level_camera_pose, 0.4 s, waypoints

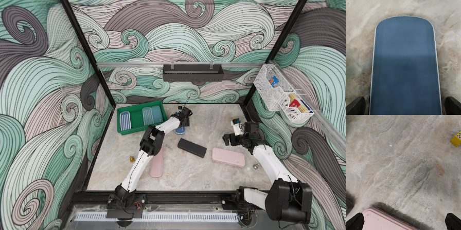R 358 748 455, -13 75 65, 98 1 18, 94. L 48 875 670, -1 79 61, 100 1 0, 93. Camera 895, 0 76 65, 100 1 0
R590687364487575565598501518094 L512719417499579561600501500093

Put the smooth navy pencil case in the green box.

R590687364488575565598501518094 L512719418500579561600500500053
